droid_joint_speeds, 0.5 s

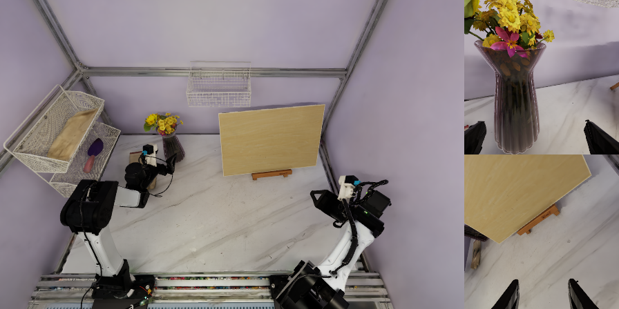R joints -48 57 49 -52 -50 -8, 245 -376 212, 77 29 -57, -14 -80 -59, 49. L joints -4 110 42 65 17 -2, 486 220 155, 93 -37 -6, -37 -93 6, 93. Camera -120 -61 902, 63 -1 -78, -1 -100 1

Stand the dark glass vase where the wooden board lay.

[0.00, 0.00, 0.00, 0.00, 0.00, 0.00, 0.46, 0.03, 0.00, -0.03, 0.03, -0.09, 0.06, 0.00]
